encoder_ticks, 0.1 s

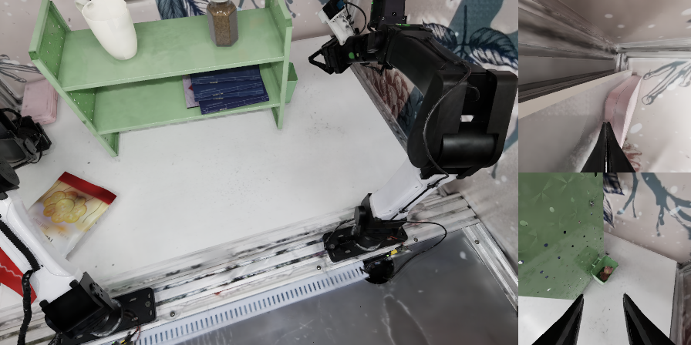R joints -16 88 70 -25 -38 -30, 427 -324 224, 71 43 -55, 51 -86 -1, 50. L joints 21 141 89 22 13 -83, 601 493 13, 86 9 -50, 50 5 86, 3. Camera -126 7 714, 47 -15 -87, -29 -96 0
1870,3050,2842,1762,1612,1703,50,2284,3655,3066,2297,2194,1105,3

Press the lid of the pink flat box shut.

1870,3050,2842,1762,1612,1703,50,2280,3671,3090,2287,2185,1091,2
